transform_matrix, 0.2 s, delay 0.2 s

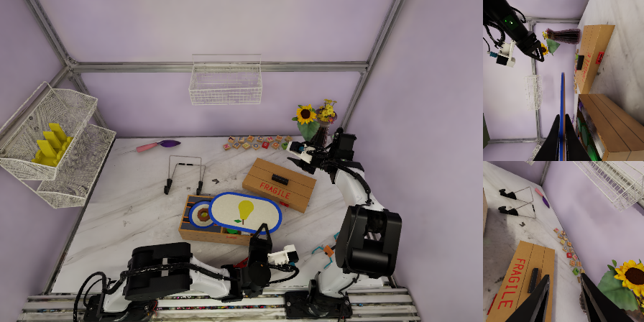R 437 -259 234, 65 64 -41, 73 -38 56, 43. L 198 -144 140, 97 -26 -5, -5 1 -100, 5. Camera -125 -61 881, 63 -2 -77, -2 -100 0
right matrix: -0.205 0.734 0.647 0.437 0.663 -0.382 0.644 -0.259 0.720 0.561 -0.409 0.234; gripper: 0.043
left matrix: -0.256 -0.046 0.965 0.198 -0.967 0.010 -0.256 -0.144 0.002 -0.999 -0.047 0.140; gripper: 0.005

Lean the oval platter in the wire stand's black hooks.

right gripper: 0.044
left matrix: -0.150 -0.095 0.984 0.230 -0.962 -0.217 -0.168 -0.085 0.229 -0.972 -0.059 0.210; gripper: 0.000
